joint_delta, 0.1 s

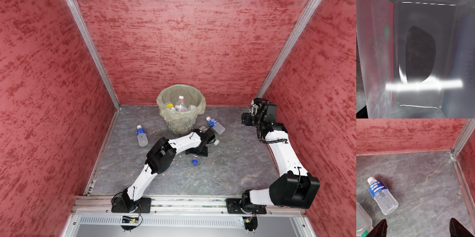R joints -7 80 74 -32 -2 -2, 414 -347 267, 78 -7 -62, -7 -100 2, 65. L joints -52 133 108 -61 -6 -47, 293 -55 28, 12 0 -99, -10 -99 -2, 87. Camera -126 68 903, 63 -1 -77, 1 -100 1

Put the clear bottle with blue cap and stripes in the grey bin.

R523543541483490477499 L496493475533488502501
